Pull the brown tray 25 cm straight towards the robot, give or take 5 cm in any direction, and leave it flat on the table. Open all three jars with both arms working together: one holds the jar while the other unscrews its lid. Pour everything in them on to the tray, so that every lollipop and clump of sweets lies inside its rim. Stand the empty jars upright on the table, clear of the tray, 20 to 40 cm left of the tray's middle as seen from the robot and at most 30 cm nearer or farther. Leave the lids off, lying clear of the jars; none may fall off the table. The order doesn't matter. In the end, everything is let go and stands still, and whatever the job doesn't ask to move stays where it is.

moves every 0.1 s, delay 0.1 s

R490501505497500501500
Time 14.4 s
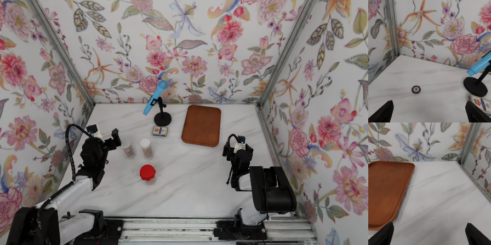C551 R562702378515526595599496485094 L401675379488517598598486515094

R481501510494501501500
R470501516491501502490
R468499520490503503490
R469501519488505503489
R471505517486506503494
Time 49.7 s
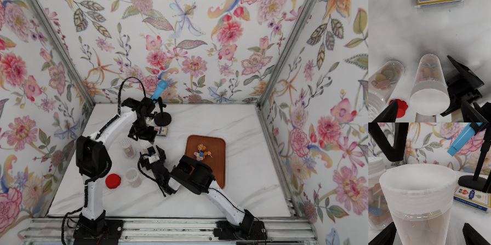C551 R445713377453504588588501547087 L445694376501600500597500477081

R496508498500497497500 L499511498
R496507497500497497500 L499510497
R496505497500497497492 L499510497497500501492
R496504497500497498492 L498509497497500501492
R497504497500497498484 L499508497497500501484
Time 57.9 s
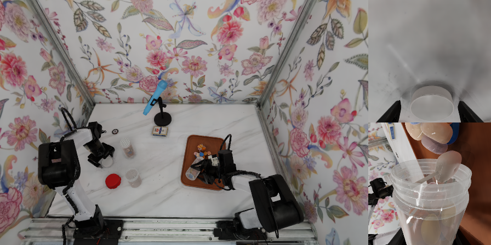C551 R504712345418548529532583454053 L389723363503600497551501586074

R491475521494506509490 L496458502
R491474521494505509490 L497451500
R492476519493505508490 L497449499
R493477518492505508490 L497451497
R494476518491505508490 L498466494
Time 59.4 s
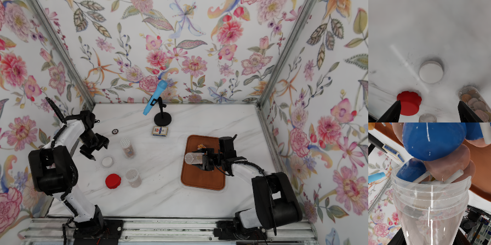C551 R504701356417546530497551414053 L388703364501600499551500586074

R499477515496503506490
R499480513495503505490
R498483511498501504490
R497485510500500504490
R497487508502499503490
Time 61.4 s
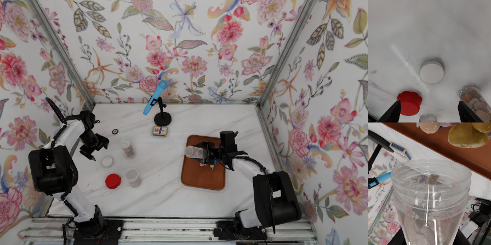C551 R504694360415543531491546411053 L388703364501600499551500586074

R500500500557472479490
R500501499566468476490
R501501499570466475490
R501501499572464474490
R501502499574464473490
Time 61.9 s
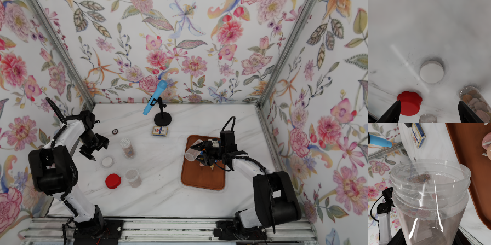C551 R504694360415543531530587460053 L388703364501600499551500586074

R500501499574463473490
R488501490560470483490
R476501480545475492490
R475502479529482498490
R469501473523484502490
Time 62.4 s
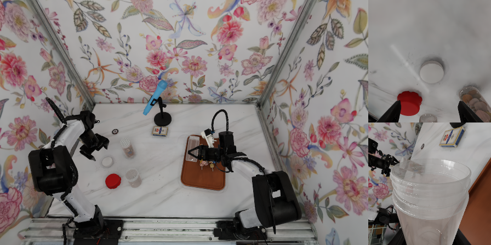C551 R501695359413541529549578538053 L388703364501600499551500586074

R467496474522486504490
R470496476519488505490
R469495476519488506490
R468495477519488506490
R471498478516489505490
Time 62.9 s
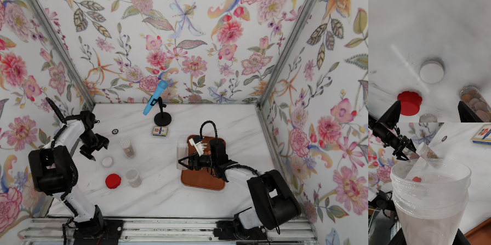C551 R488694349407531521537569562053 L388703364501600499551500586074

R470500476516489506490
R470501477518490506490
R473502478516491506490
R472502477517491506490
R471501478519491507490
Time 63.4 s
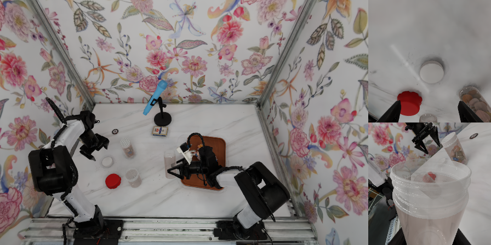C551 R476695340403522508520560578053 L388703364501600499551500586074

R474502480517492506490
R472505478518492506490
R471504478519491508490
R472503480518492507490
R470502481519492508490
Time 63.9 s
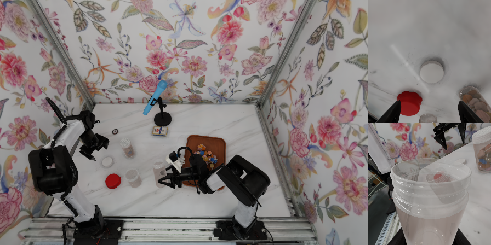C551 R463700329401516494502547588053 L388703364501600499551500586074

R468500481520492510490
R470502482519492509490
R470506480518492509490
R470506479519491509490
R472506480517492509490
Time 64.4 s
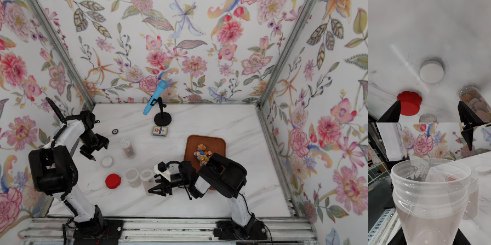C551 R452703322402510482486530594053 L388703364501600499551500586074

R471508478517491508490
R470510476518491508490
R472510478516491507490
R478516480514493506490
R484522483511494504490
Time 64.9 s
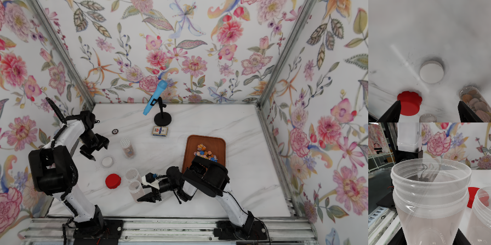C551 R440707314405505470471510595053 L388703364501600499551500586074

R491523488508497503490
R495520491505498502490
R499514494503499502490
R499509495503500502490
R499506495502500501532
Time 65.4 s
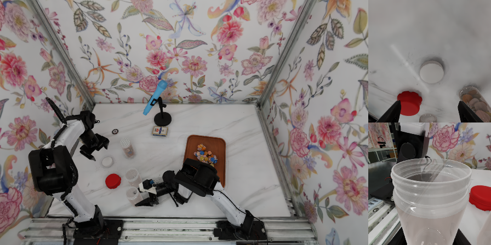C551 R437715312406505467467503594053 L388703364501600499551500586074

R500504495502500501532
R499503496501500501520
R500505495
R500505495
R500506495
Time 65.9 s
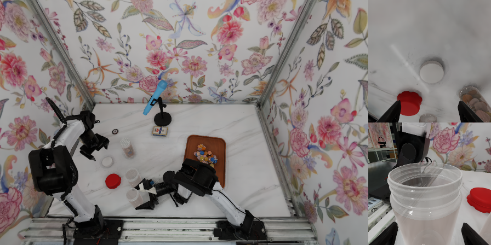C551 R436715312406504467467501594084 L388703364501600499551500586074

R510502499501500496500
R520497504502501494500
R532491512502501492500
R537480519504501493500
R530481532504506495500 L505493501500503500500
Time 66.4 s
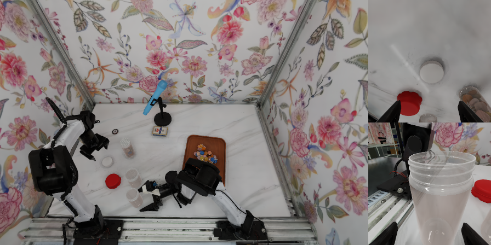C551 R442715312406510467467502594084 L388703364501600499551500586074

R523491537502509495500 L509486502500505500500
R517502534499510495500 L511482504500506500500
R513505536498512495500 L515476506500509501500
R510502541499515497500 L517474505500510500500
R507500545499517498500 L518475502499511500500
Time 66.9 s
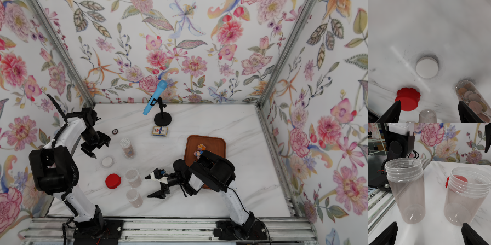C551 R450712325403514478478501597084 L391699366501600500556499583074

R502498550500519499500 L520476501498512500500
R497498553500520500500 L523477501498514500500
R495502551498520499500 L523479501498514500500
R492506550497522498500 L525481501498515500500
R488506551496523498500 L526483502498516500500
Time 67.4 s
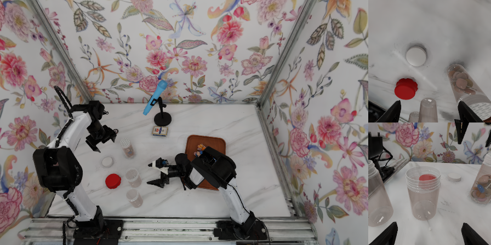C551 R448711343401513500499498600084 L400691368501600500570499572074

R487505547497522499500 L524485502499516500500
R483505546496522499500 L526489503499517500500
R482506541496521499500 L524491502499516500500
R481506536496520499500 L523493504499515500500
R484506528496516498500 L518494503499512500500
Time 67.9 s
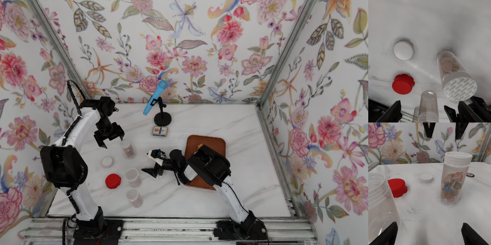C551 R442711358403512521521498598084 L409688370501600499582500558074

R488506524496515498500 L515495502500510500506
R491506522497513498500 L512496501500508500506
R493506519497512498500 L511497501500507500500
R494506516497510499500 L509497502501506500500
R495505514497508499500 L508497503501506500500
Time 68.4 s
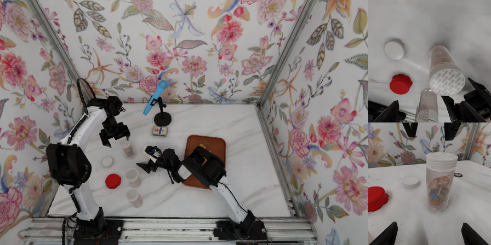C551 R436712365407513534534499594084 L415689371500600498588501548079

R495504514497508499500 L508496503501505500500
R495504513497507499500 L508497504501505500500
R495503512498507499500 L508497504501505500500
R496504509498506499500 L507496503502504500500
R498504507498505499500 L505495503502503500500
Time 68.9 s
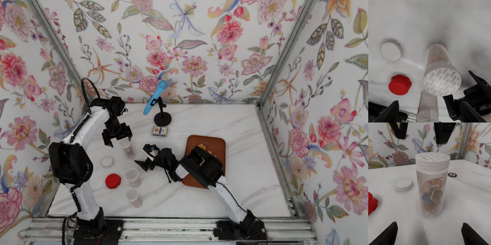C551 R434712369409513540540499592084 L417689371500600497590501544079

R500504505498504499500 L504495503
R500503505498503500500 L503495503
R500502504498503500500 L502495503
R500502504498502500500 L502495503
R500501503 L502495503
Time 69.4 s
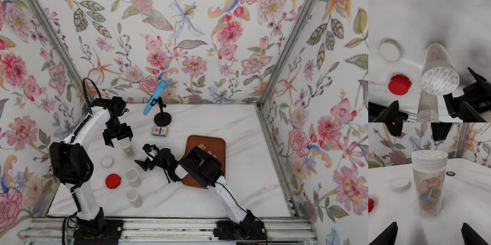C551 R434713369410514541542499591084 L417689371500600497590501543079

L502496503
L501497501
hold
hold
hold
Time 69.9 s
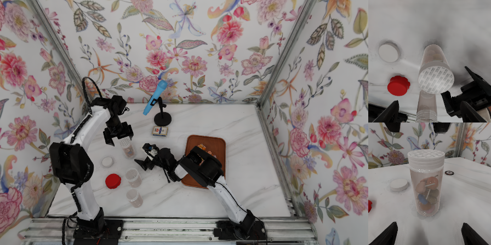C551 R434713370410514542543500590084 L418688372501600499591500542079

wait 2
R488501504501500503500 L500506504496502498500
R476503507503500505500 L501513508492505497500
R468504510503500507500 L503519510491505496500
R467503509503500507500 L502523506490504496500
R472497510503501506500 L500517501493502497500
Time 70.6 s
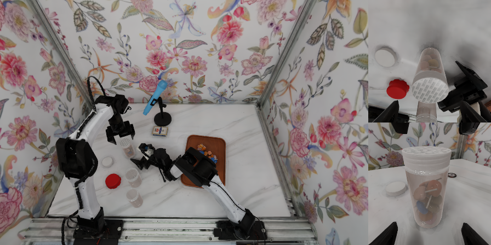C551 R426716373410511542542501591084 L419692375501600494593501538079

R477494511502501504500 L500511501496501497500
R483494509 L500508501
R486498508 L499508502
R492503504 L499508501
R497506501 L499507501
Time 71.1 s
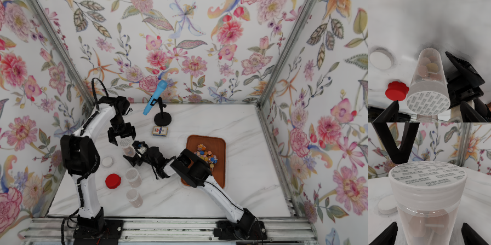C551 R417714377410504542543500591084 L419695376502599490593501536079

R500507499 L499506500
R500505499 L499506500
R500504499500500499492 L499506500499499499492
R500504499500500499492 L499506500499499499492
R500503499500500500484 L499506499499499499484
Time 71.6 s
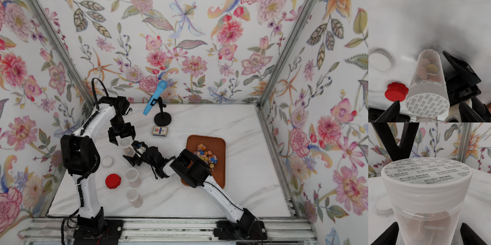C551 R417715377410506543543500590079 L419696376503599490593501536074

R500501500500500500484 L499505498498499499484
R500500500500500500484 L500504499499500500484
R500499500500500500484 L501501500499500500484
R500498500500500500484 L501500500500500500484
R501499500500500500484 L501500499500500500484
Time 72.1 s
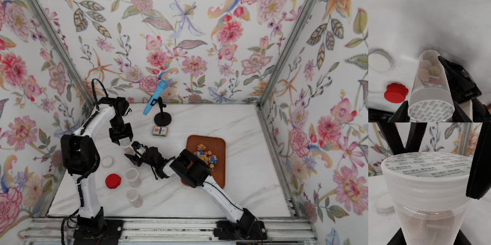C551 R417716377410506543543500590054 L419697376504599489593501536055

R501498501500500500492 L501500499500500500492
R501498500500500500492 L501500499500500500492
R500499500500500500492 L501500499500481500492
L501500500500462500490
L501500500500446500490
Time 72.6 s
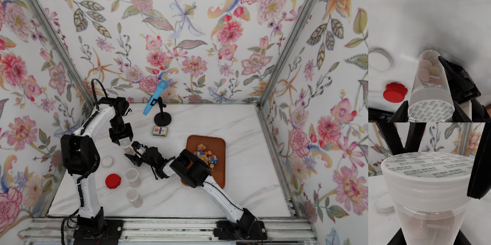C551 R417716377410506543543501590054 L419697376504599489591501542055

L501500499500436499490
L501500500500432500490
L501500500500430500490
L501500500499430500490
L501500501500429499490
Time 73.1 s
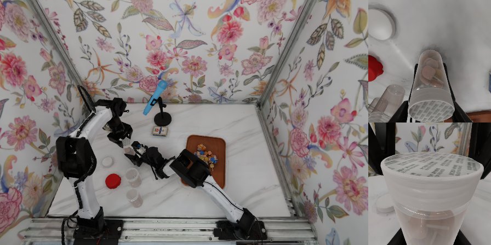C551 R417716377410506543543501590054 L419697376509600495540501592055

L501500501500442499490
L501500501500455499490
L501497500499471499490
L501494500500483499490
L501491499500491499490
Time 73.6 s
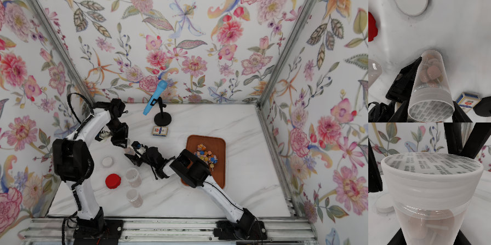C551 R417716377410506543543501590054 L419697376510600500483502599055

L501488500501495499490
L501486500501496499490
L501484500
L501482500
L501482500
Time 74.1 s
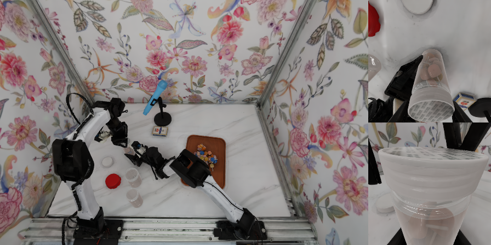C551 R417716377410506543543501590054 L419695376510600500478502598055

L501484500
L501488499
L500492497
L499493497
L499493498
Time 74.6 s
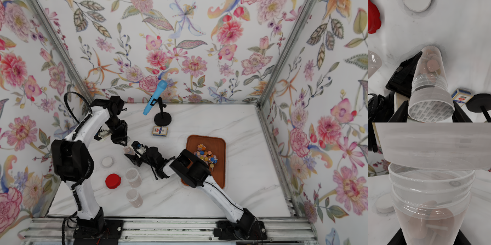C551 R417716377410506543543501590054 L419693377511599501478501598055

L499493498
L499494499
L499495499
L499497499
L499498499
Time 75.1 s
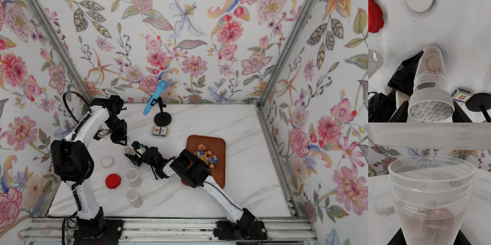C551 R417716377410506543543501590054 L419691377511599501477502597055

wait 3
L490495501
L480491501501501500490
R505493498 L468490503501505500490
R510486496 L461492505501510500490
R521482491495501500490 L460497506500516501490
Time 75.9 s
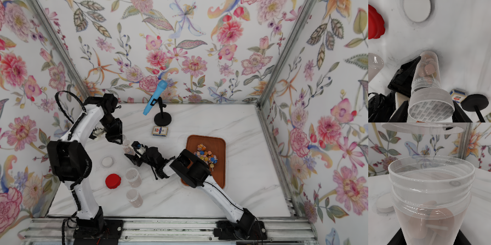C551 R418716376410508543543501590054 L411688378511599503476500597055

R529478490490501502490 L461504507498520501490
R535477489485502503490 L466518506497524501490
R537476488481503505490 L470528505497527500490
R540476489481503507490 L475535504498528500490
R540475489482503508490 L478541505499529500490
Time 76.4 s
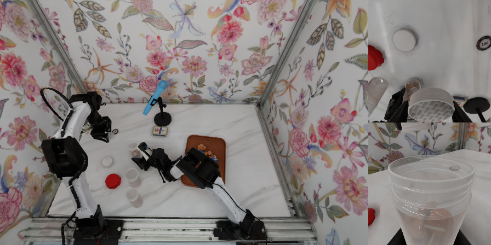C551 R430715368411520542545515588054 L397690380511599500496500600055

R538476488483503508490 L480546507499529500490
R537478486483502507490 L480547509500529500490
R536478484484502507490 L479547510501528500490
R536479484485502507490 L478546510502528501490
R536481484486502507490 L479545509502526501490
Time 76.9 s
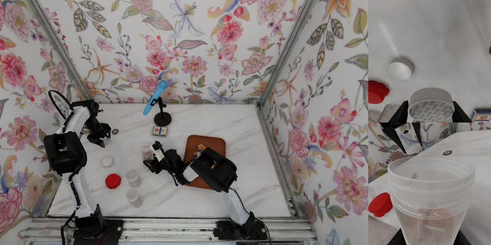C551 R448711360413529540549538578054 L389706381512599494529502596055

R537483484486501507490 L480544509502525501490
R537484483486501506490 L483540507502520502490
R536484483486501506490 L487536506501515502490
R535484482487501506490 L491529504501510502490
R535485481487500506490 L494525503501506502490
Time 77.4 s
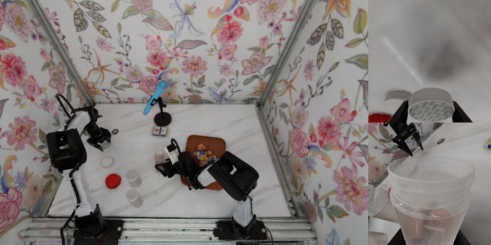C551 R463709352414535537551553568054 L385717383512599493547500588055

R536488480487500505490 L494523501500504503490
R536489480487500504490 L495521500500503502490
R535490479487500504490 L495518501500502502490
R535491478487500504490 L495516500499502502490
R535494477487499503490 L495514499499502502520
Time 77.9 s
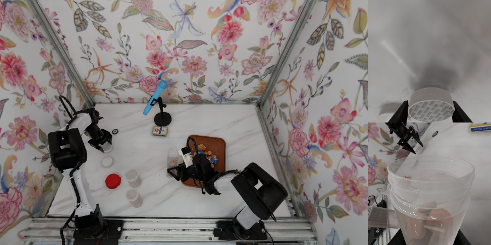C551 R479706344414538534551565557054 L385721384512599495549499587055

R535496476487499503490 L495513499499502502521
R535497475487499502490 L495512498499502502514
R536498473486498502490 L496511498498502502500
R536499472485498502490 L496503498
R536502471483498502490 L497493499
